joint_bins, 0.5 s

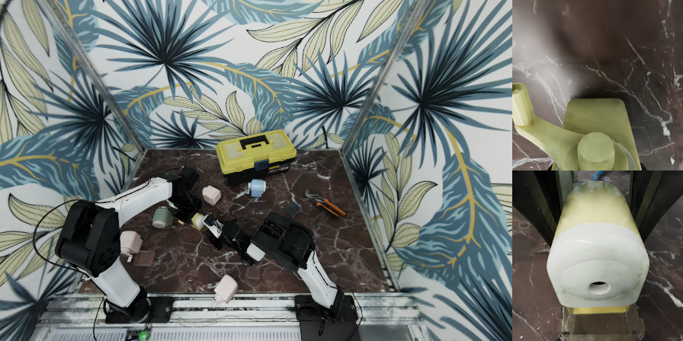R joints 56 127 47 59 -2 -2, 272 122 19, 47 80 -36, 86 -51 0, 40. L joints -20 104 72 -58 6 -82, 302 176 59, -5 -11 -99, 87 -49 1, 45. Camera -42 -63 801, 62 -2 -78, -1 -100 1

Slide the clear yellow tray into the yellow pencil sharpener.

128 132 139 121 128 128 0 128 128 128 128 128 128 0
